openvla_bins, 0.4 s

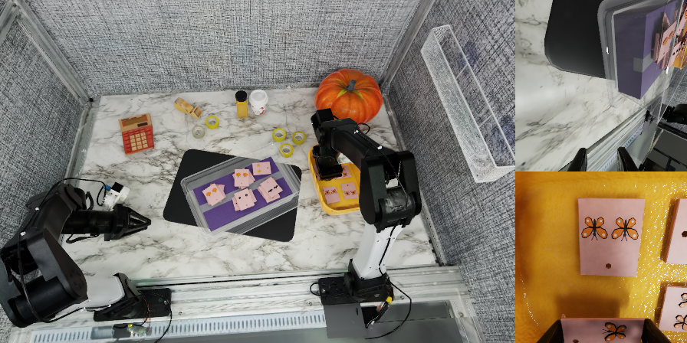R 219 -4 969, 12 39 91, 18 89 -41, 55. L -311 144 816, 75 16 65, 62 -50 -60, 24. Camera 889, 0 -48 -88

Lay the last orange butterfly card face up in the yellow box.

128 131 133 128 128 128 137 128 128 128 128 128 128 68
